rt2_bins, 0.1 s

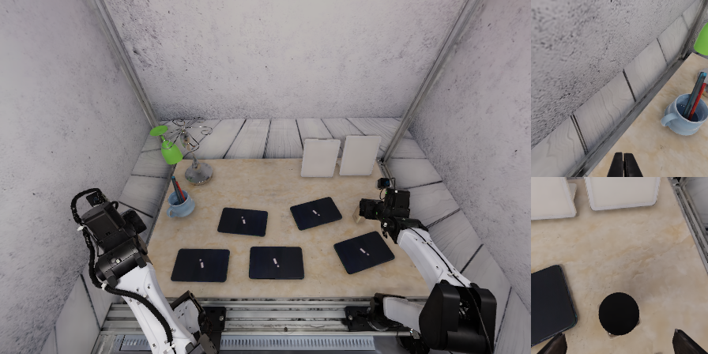R 356 -346 162, 76 -9 -65, -11 -99 0, 76. L 200 486 323, 64 58 -50, 67 -74 0, 0. Camera -125 54 891, 65 1 -76, 0 -100 -1

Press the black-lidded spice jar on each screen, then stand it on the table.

0 125 128 132 128 128 128 40 128 128 128 128 128 128 255
